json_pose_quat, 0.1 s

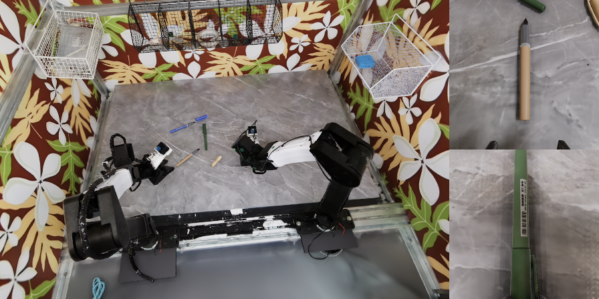R 296 -90 17, 61 -1 -79, -1 -100 0, 17. L 257 238 52, 46 -58 -67, -79 -61 -1, 37. Camera -169 43 857, 51 -3 -86, -9 -100 -2
{"right": {"position": [0.296, -0.090, 0.017], "rotation": [0.003, 0.946, -0.005, 0.325], "gripper": 0.017}, "left": {"position": [0.257, 0.238, 0.052], "rotation": [0.173, 0.821, -0.403, 0.365], "gripper": 0.037}}

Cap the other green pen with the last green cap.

{"right": {"position": [0.296, -0.089, 0.017], "rotation": [0.001, 0.947, -0.002, 0.320], "gripper": 0.043}}
